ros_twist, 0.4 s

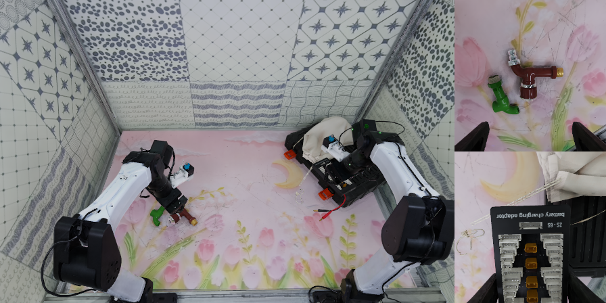R 358 -322 165, 24 13 -96, 46 -89 -1, 67. L 284 235 138, 10 -12 -99, -70 -71 1, 86. Camera -126 59 883, 64 -1 -77, -2 -100 0

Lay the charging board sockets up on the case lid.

right_twist: {linear: {x: 0.052, y: -0.103, z: -0.017}, angular: {x: 0.00, y: 0.01, z: -0.12}}
right_gripper: {position: 0.025}
left_twist: {linear: {x: 0.000, y: 0.000, z: 0.000}, angular: {x: 0.00, y: 0.00, z: 0.00}}
left_gripper: {position: 0.087}
